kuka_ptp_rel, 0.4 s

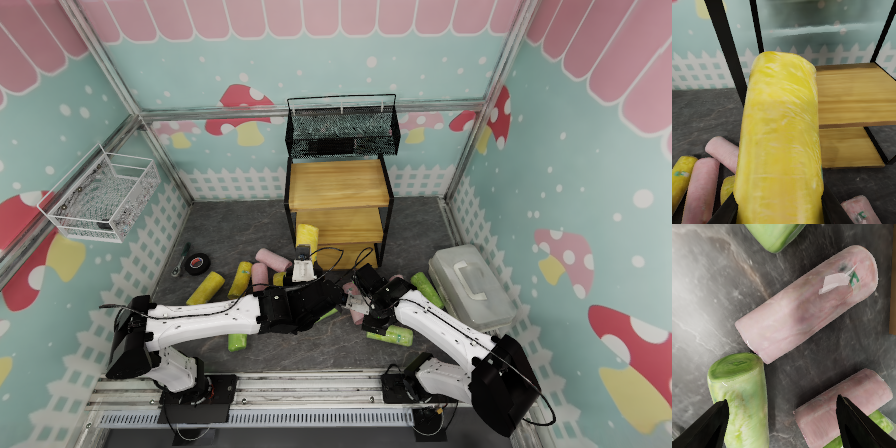R joints 37 66 43 -54 8 -40, 186 -193 87, 27 3 -96, 94 -25 25, 79. L joints -74 92 72 -30 -65 -45, 256 -1 241, 95 3 -33, 2 -100 -5, 43. Camera -143 -94 893, 64 1 -77, 0 -100 -2

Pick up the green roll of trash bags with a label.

R: PTP_REL {A1 -3.83, A2 1.02, A3 0.01, A4 -3.16, A5 -4.29, A6 -2.29}
R: GRIP(79.6)
L: PTP_REL {A1 1.02, A2 1.42, A3 1.57, A4 0.04, A5 0.29, A6 0.33}
L: GRIP(0.0)
